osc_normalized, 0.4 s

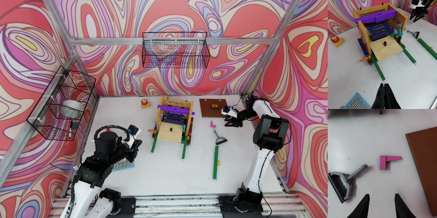R 440 -339 72, 13 57 -81, 96 -28 -5, 37. L 215 172 257, 65 -56 -52, -65 -76 1, 0. Camera -119 63 905, 63 -1 -77, -2 -100 -1

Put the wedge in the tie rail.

[0.058, -0.021, -0.049, 0.077, -0.031, -0.005, 0.19, 0.000, 0.000, 0.000, 0.000, 0.000, 0.000, 1.00]
